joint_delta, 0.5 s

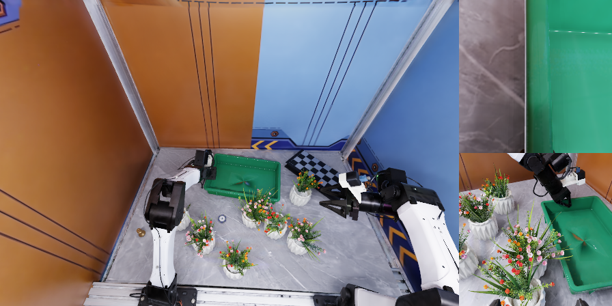R joints -15 76 74 -76 -69 -77, 262 -214 304, 32 88 -35, 94 -34 -1, 50. L joints -9 127 89 -14 5 -4, 544 212 41, 58 -17 -80, -14 -98 11, 12. Camera -65 74 852, 68 4 -73, 4 -100 -1

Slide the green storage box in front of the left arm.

R500500500500500500499 L568440495444533547488
